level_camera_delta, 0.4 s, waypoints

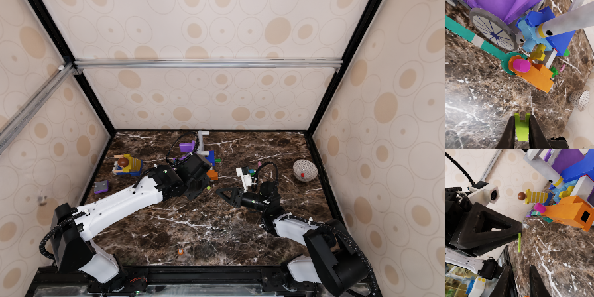R -3 702 370, -94 7 33, 24 82 52, 22. L -70 690 399, 26 82 50, 68 -53 51, 15. Camera 888, 1 77 64, 100 -1 0

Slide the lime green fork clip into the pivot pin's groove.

R460504515499500500499 L500502500500500500494
